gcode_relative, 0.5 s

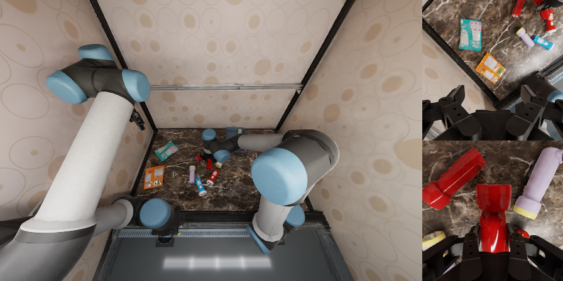R 347 60 78, -1 -1 -100, -19 -98 1, 34. L 319 396 468, 0 0 -100, -65 -76 0, 85. Camera -127 56 884, 64 -1 -77, -1 -100 0

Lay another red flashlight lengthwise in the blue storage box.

T1 G91 G1 X0.1 Y0.7 Z28.1 A0.0 B0.0 C0.0 S0.1
